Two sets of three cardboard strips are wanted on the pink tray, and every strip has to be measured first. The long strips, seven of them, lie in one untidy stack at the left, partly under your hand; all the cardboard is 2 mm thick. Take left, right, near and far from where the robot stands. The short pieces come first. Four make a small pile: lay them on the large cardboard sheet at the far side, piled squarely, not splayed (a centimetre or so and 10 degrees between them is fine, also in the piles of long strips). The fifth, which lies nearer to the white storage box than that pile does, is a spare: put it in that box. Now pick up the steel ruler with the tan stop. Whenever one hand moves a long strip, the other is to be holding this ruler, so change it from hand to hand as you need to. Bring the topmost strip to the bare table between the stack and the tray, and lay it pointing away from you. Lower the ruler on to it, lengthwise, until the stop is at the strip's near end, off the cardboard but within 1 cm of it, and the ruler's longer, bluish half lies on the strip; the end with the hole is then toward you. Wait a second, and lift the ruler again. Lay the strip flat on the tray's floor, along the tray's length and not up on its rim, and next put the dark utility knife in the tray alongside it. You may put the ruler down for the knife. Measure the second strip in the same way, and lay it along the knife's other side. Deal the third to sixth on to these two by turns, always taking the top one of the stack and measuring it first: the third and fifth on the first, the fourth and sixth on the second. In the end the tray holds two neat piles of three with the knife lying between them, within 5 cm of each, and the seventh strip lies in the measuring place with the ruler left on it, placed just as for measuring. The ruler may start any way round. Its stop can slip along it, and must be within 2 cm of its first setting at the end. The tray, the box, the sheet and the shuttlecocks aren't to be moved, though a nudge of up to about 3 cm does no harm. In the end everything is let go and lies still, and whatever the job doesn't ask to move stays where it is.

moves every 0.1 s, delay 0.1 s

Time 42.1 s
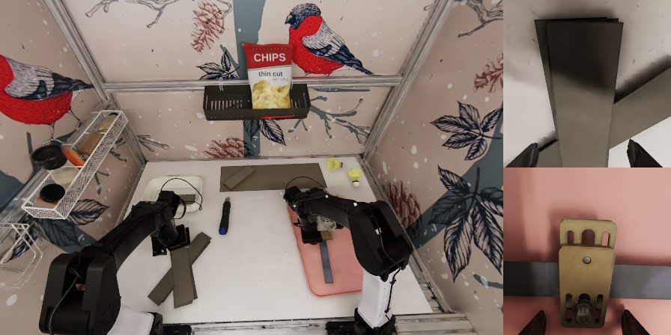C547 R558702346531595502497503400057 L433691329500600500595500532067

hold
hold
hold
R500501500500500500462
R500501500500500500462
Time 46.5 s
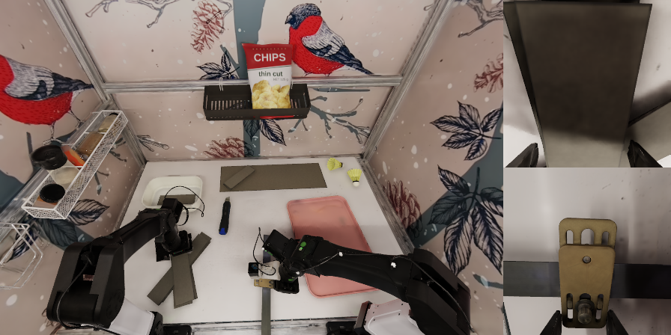C547 R519694302475597495504506600032 L433700328501600498595500531067

R490486495498495505490 L500501504
R490486495498496505490 L500501504
R490486495498496505490 L500501504
R492489496499497505490 L500501504
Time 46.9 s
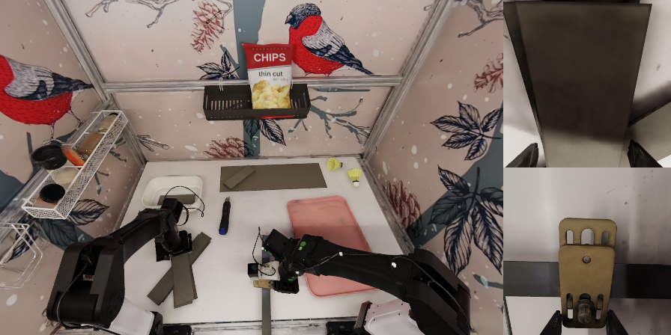C547 R518693301474596494502506600032 L433700328501600498595500531067

R496492497499498503490 L500501504
R498495498 L500501504
R499495500 L500501504
R499496501 L500501504
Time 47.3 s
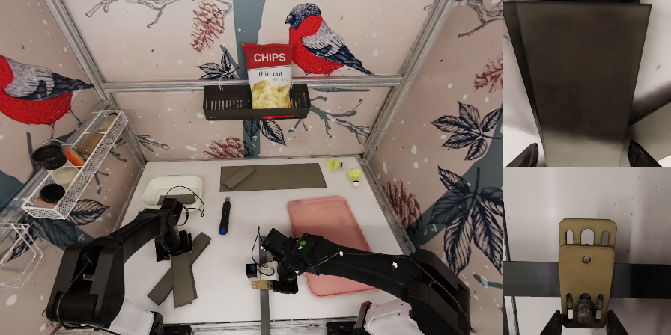C547 R517692300472596492499508600032 L433700328501600498595500531067

R499497501 L500501504
R499498501 L500501504
R500500501 L500501504
L500501504
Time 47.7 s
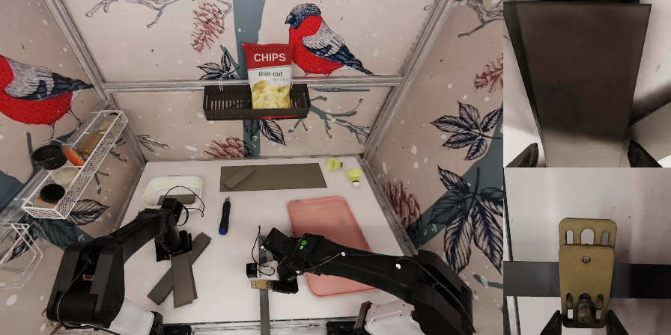C547 R517691300471595492499508600032 L433700328501600498595500531067

L500501504
L500501502
L500501500
L500501500502500500476
L500501500501500500476
L500502500500500500486
L500501500500500501488
